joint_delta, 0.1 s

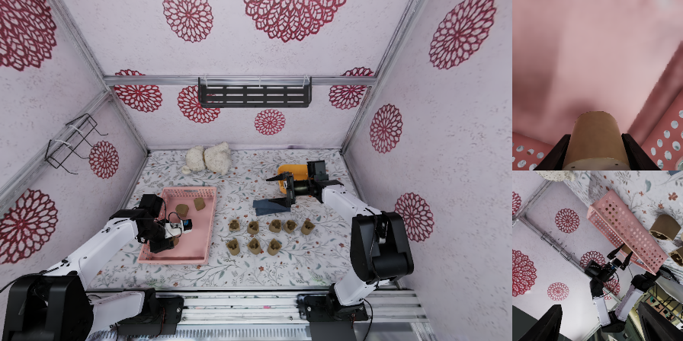R joints 6 98 64 -15 -72 87, 354 -102 195, 10 96 -25, -71 -11 -70, 71. L joints 0 76 43 -52 5 69, 216 289 58, 11 -9 -99, -93 -35 -7, 45. Camera -52 -41 799, 64 -1 -77, -1 -100 0

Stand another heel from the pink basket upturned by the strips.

R500500500500500500501 L491482562435580472486
